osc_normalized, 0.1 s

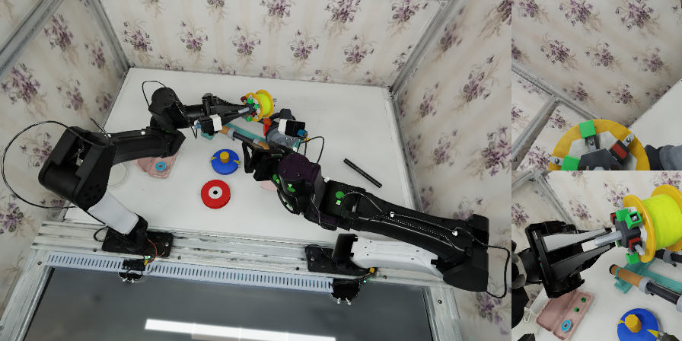R 190 -35 299, 82 54 -20, 40 -78 -48, 72. L 302 24 290, 13 -98 11, -54 -17 -82, 10. Camera -188 -47 839, 50 3 -87, 9 -100 2

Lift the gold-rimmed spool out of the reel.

[0.059, -0.038, 0.006, 0.154, 0.156, -0.010, -0.78, 0.000, 0.000, 0.000, 0.000, 0.000, 0.000, 1.00]
